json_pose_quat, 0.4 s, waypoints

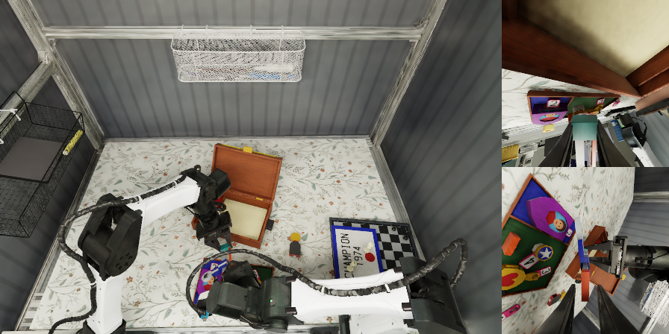R 145 -8 147, 70 32 -64, 53 37 77, 32. L 243 25 72, -37 -34 -86, 30 -92 24, 31. Camera -122 -49 882, 63 -1 -77, -2 -100 0
{"right": {"position": [0.145, -0.008, 0.147], "rotation": [0.252, 0.444, 0.788, 0.344], "gripper": 0.032}, "left": {"position": [0.243, 0.025, 0.072], "rotation": [0.151, 0.958, 0.122, -0.212], "gripper": 0.031}}

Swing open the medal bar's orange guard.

{"right": {"position": [0.145, -0.009, 0.145], "rotation": [0.251, 0.446, 0.788, 0.343], "gripper": 0.020}, "left": {"position": [0.243, 0.024, 0.073], "rotation": [0.151, 0.958, 0.123, -0.210], "gripper": 0.000}}
